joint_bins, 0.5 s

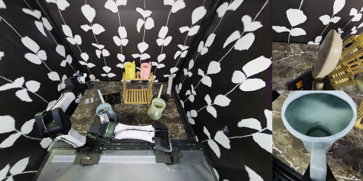R joints 84 112 99 -48 36 46, 155 151 178, 62 32 -71, 46 -89 1, 18. L joints 17 99 77 -7 49 -10, 487 329 255, 78 -54 -30, -35 -79 50, 15. Camera -55 -58 799, 64 -1 -77, 0 -100 1

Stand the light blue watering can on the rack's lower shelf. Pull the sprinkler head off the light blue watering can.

136 100 118 82 143 172 0 128 128 128 128 128 128 0
